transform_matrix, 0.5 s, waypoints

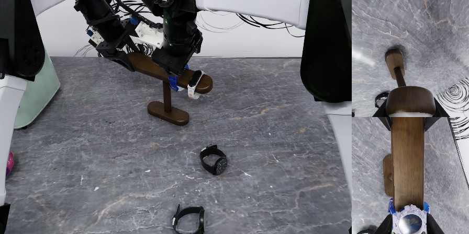R 401 16 182, 51 9 -85, 78 -47 42, 42. L 477 122 150, 11 -46 -88, 81 -47 35, 46. Camera -198 -20 541, 76 5 -65, 5 -100 -2
right matrix: 0.360 0.779 0.513 0.401 0.880 -0.466 0.089 0.016 0.309 0.420 -0.854 0.182; gripper: 0.042
left matrix: 0.574 0.811 0.114 0.477 0.755 -0.470 -0.456 0.122 -0.316 0.348 -0.882 0.150; gripper: 0.046

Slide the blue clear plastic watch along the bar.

right matrix: 0.395 0.819 0.416 0.400 0.867 -0.482 0.127 0.011 0.305 0.310 -0.900 0.173; gripper: 0.066
left gripper: 0.041
